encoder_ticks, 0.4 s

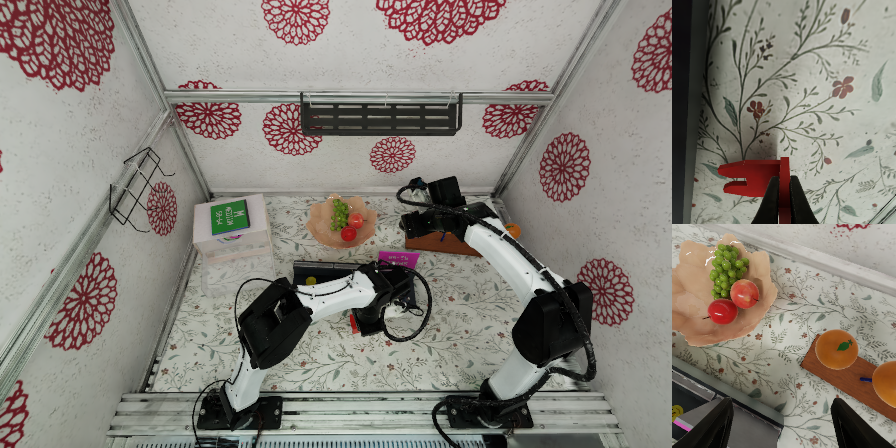R joints 17 100 90 -43 -4 -3, 445 -154 214, 59 24 -77, 38 -92 1, 71. L joints -57 115 85 -60 2 17, 201 -11 54, -1 -1 -100, -96 -26 1, 7. Camera -115 75 894, 63 -1 -78, 0 -100 0
2240,3191,3076,1560,2007,2010,71,1395,3358,3017,1360,2066,2241,7

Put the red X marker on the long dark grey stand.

2240,3191,3076,1560,2005,2010,72,1389,3360,2999,1386,2062,2234,0
